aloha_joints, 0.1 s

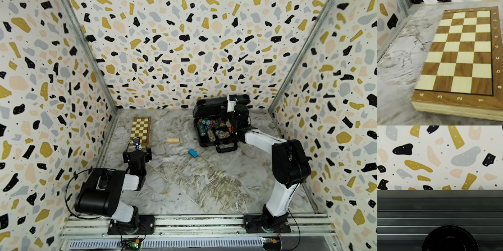R joints 17 107 71 24 5 2, 549 -159 239, 96 19 -21, 19 -98 -1, 45. L joints -6 86 14 50 -25 0, 352 336 100, 89 32 -32, 29 -95 -15, 98. Camera -136 69 877, 65 -2 -76, -1 -100 2
[-0.109, 1.503, 0.245, 0.881, -0.442, 0.005, 1.00, 0.301, 1.874, 1.239, 0.416, 0.083, 0.041, 0.46]

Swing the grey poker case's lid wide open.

[-0.109, 1.503, 0.245, 0.881, -0.442, 0.005, 1.00, 0.287, 1.979, 1.427, 0.310, 0.071, 0.023, 0.47]
